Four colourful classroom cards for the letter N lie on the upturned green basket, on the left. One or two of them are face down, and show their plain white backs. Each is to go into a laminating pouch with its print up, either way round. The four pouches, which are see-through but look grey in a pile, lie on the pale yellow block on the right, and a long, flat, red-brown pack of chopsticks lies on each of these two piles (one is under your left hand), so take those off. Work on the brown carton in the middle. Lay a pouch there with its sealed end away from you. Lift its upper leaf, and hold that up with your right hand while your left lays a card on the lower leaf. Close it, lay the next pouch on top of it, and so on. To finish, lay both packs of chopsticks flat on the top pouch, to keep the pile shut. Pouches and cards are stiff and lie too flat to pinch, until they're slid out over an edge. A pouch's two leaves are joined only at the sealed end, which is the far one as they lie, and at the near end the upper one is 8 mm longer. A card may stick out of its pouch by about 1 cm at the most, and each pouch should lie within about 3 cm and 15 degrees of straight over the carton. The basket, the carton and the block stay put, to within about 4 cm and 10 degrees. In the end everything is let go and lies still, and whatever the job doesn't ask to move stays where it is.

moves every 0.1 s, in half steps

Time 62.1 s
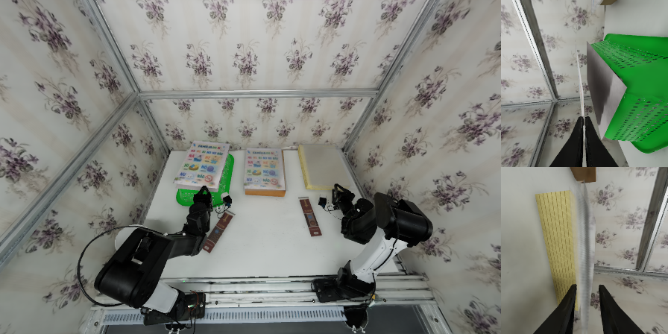C550 R602682371490516598502401516032 L449655358486510599499599490002

hold
hold
R500500500499500502468
R500500500499500502468
R500500500499500502487
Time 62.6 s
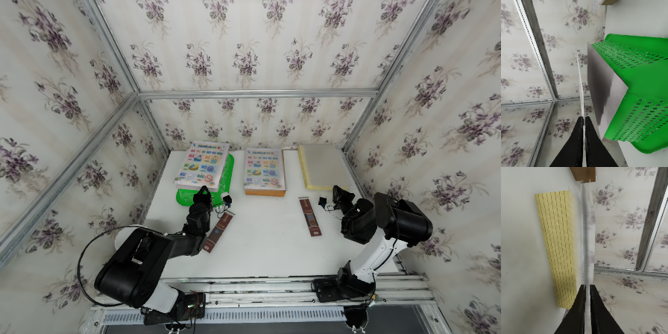C550 R602682372490516598502401516008 L449654358486510599500600490002

R498502499498500499493
R498502499498500499493
R498502499498500499493
R499488497 L500488489502492501499
R500476496502500501493 L501472478504484500499
R495450491504500500493 L500460471505476498499
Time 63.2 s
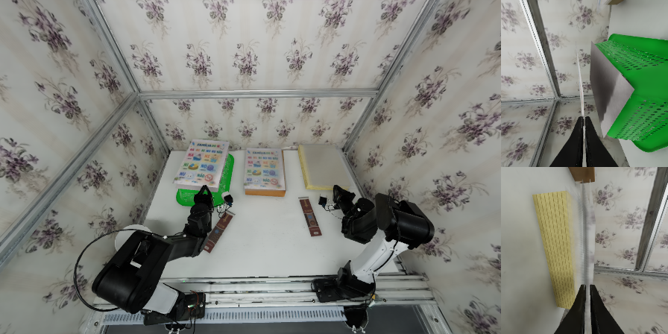C550 R602680372490516598502401516008 L451651356484506598501600494002

R492428488509500500493 L491462467503470499499
R460418477509500500493 L484486477497474501499
R429424468508500501493 L481504489492480503499
R385454463 L484516497492488503499
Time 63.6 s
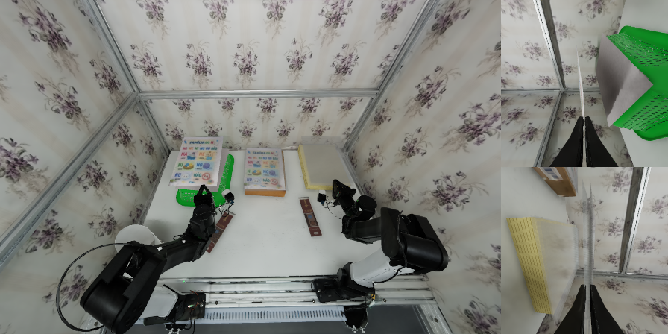C550 R595666370487508599500400508008 L450645353475503597504600498002

R369480465497508503493 L489516500492492503499
R364496465493514501493 L496512500494496504499
R377498466493520501493 L497512501494498504499
R388496476496528500493 L499510502495500502499
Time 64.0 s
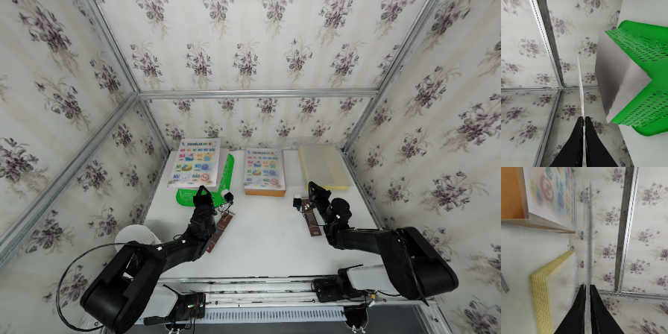C550 R561662363477509597499400509008 L449646353472505596503600496002

R393496485497530501493 L501508503
R392498502500532500493 L501504503
R390496514504532502493
R388498520504532502493
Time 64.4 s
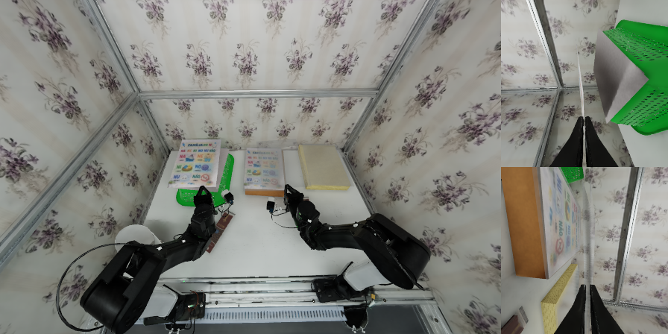C550 R535664361479511597497401511008 L449647353472506596502600495002

R384494518505530502493
R405500516506526505493
R428514514505524502493
R475540511504522502493
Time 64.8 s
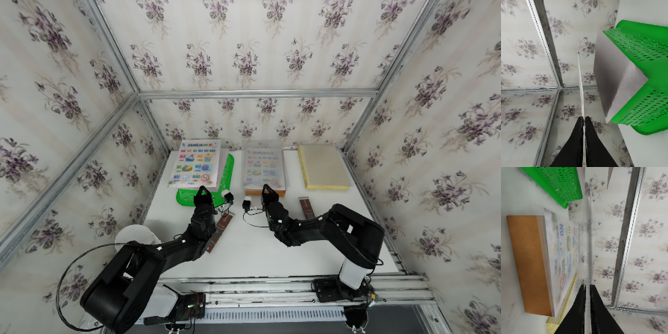C550 R514666363483510598497401509008 L449647353472506596502600495002

R505552509504518502493
R519530506505514504493
R520502505507512508493
R518482504508510510493
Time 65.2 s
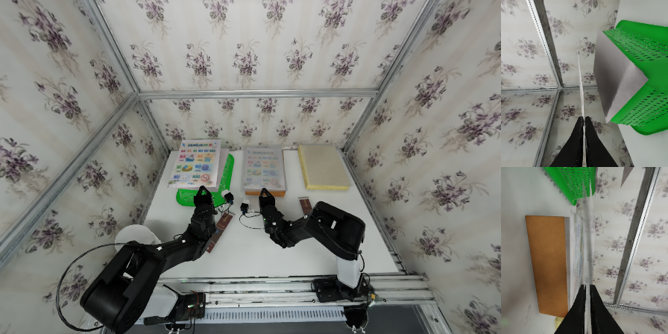C550 R514674363487511598495401511008 L449647353472506596502600495002

R516482503508508510493
R514486502506508507493
R514490502504508506493
R514494502503506503493
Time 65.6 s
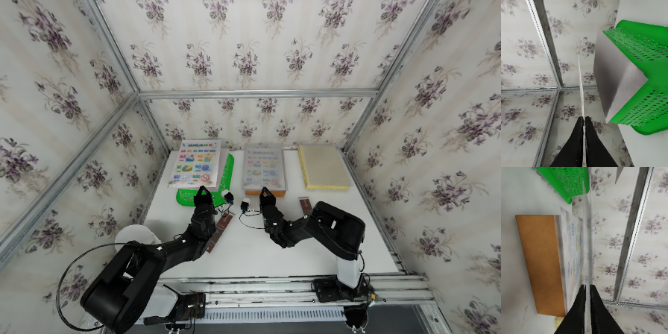C550 R514672364488509599498400509008 L449647353472506596502600494002

R511496500
R508498501
R506500501
hold
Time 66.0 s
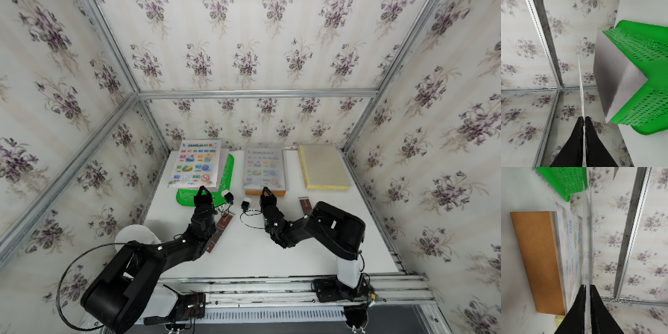C550 R515671364490508599499400508008 L449647353472506596502600494002

hold
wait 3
R498514499498500499493
R498526499496500500493
R499540502491500500493
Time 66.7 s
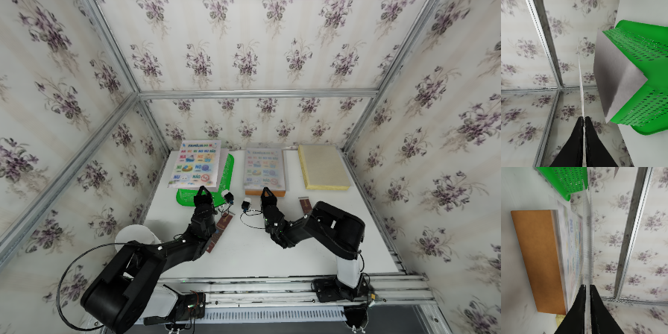C550 R516673364490508599499400508008 L449647353472506596502600494002

R499552502489500500493
R500542500491500500493
R498530499494500499493
R496518498496498498529
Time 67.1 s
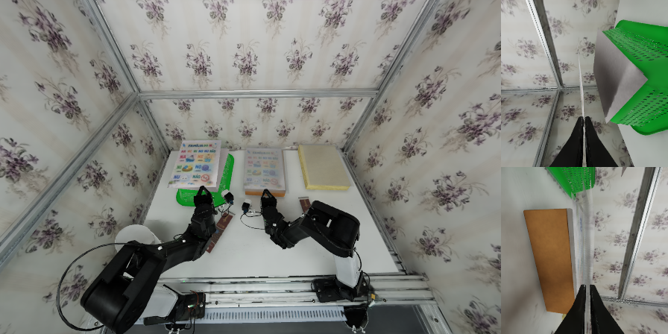C550 R516676364490511599500401511011 L449647353472506596502600494002

R496516498496498498529
R496516498496498498521
R496516498
R496514498
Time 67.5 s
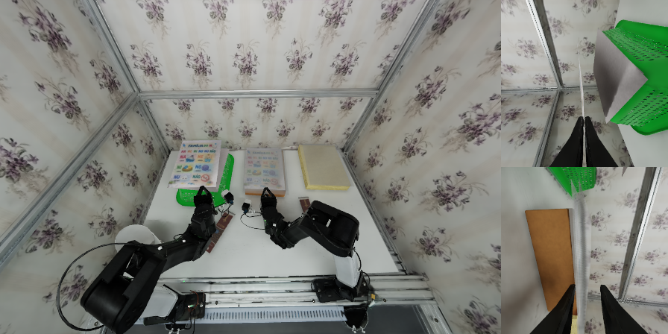C550 R516677364491511599501401511035 L449647353472506596502600494002

R496510498
R496506494496498498500
R496504489
R496502485495498498500
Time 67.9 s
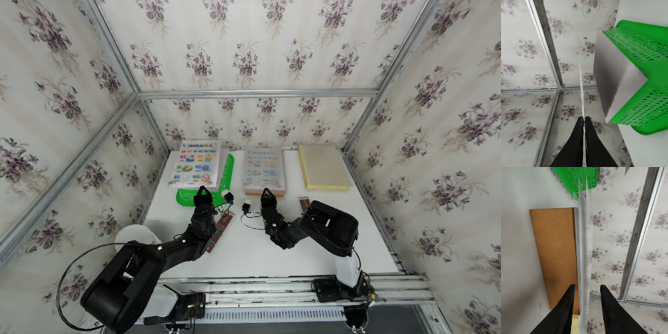C550 R516679363491513599500401513035 L449647353472506596502600494002

R497498481
R496492485
R496484489
R498478495
